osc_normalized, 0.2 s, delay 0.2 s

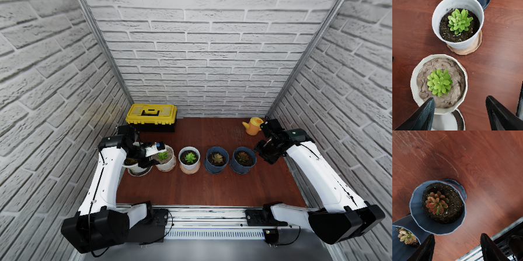R 253 -278 225, 23 -9 -97, -69 -72 -10, 59. L 240 265 221, 25 -47 -84, -95 -27 -14, 59. Camera -52 65 802, 63 -1 -78, 0 -100 1

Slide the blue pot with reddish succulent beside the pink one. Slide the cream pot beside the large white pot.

[0.002, 0.000, 0.003, 0.002, -0.006, -0.001, -0.26, 0.000, 0.000, 0.000, -0.004, 0.003, 0.005, -0.26]
